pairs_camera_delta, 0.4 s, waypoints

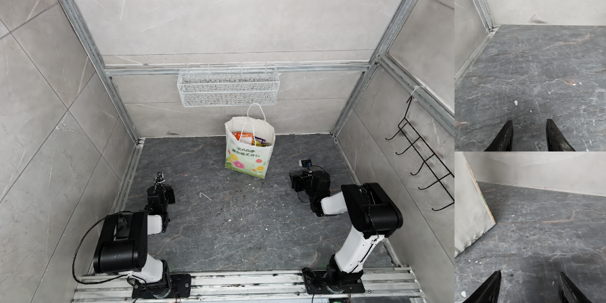R 332 106 993, -18 -42 89, 98 -19 11, 60. L -286 163 942, -18 -35 92, 98 -12 15, 33. Camera 903, -1 -64 -77

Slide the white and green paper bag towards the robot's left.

R: position x=-47 y=-50 z=+54 rotation rx=+2.3 ry=-16.5 rz=-15.0 grip=-1 | L: grip=-1
